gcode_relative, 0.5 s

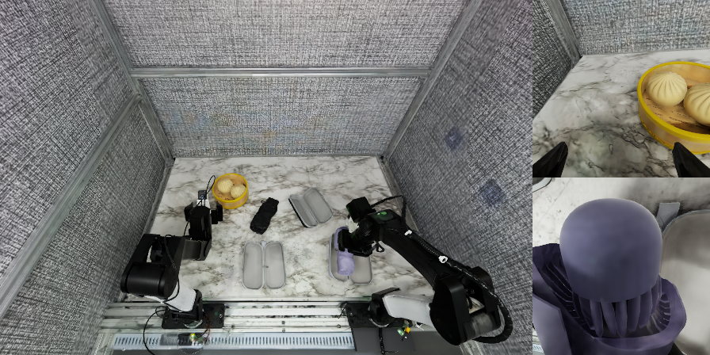R 194 -221 95, 4 19 -98, -18 -96 -20, 53. L 383 315 109, 92 20 -34, 16 -98 -14, 92. Camera -125 60 905, 63 0 -77, 0 -100 -1

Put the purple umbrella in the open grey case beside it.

T1 G91 G1 X1.2 Y5.2 Z-45.2 A-3.1 B0.3 C-0.4 S48.4
